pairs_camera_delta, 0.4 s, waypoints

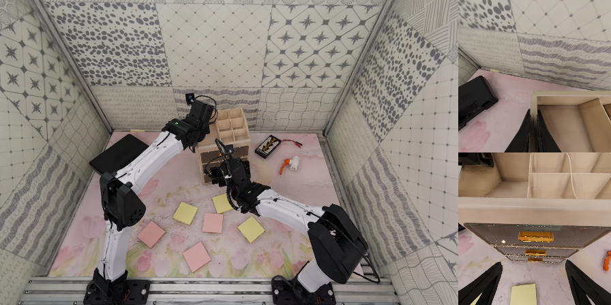R -7 48 846, -21 -40 89, 97 -18 15, 93. L -138 -118 872, -20 -32 93, 98 -16 15, 9. Camera 872, 1 -64 -77

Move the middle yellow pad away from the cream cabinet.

R: position x=-10 y=+142 z=+46 rotation rx=-33.6 ry=+4.0 rz=-10.7 grip=+1 | L: position x=+3 y=+0 z=-1 rotation rx=+0.1 ry=+0.3 rz=+0.2 grip=-6
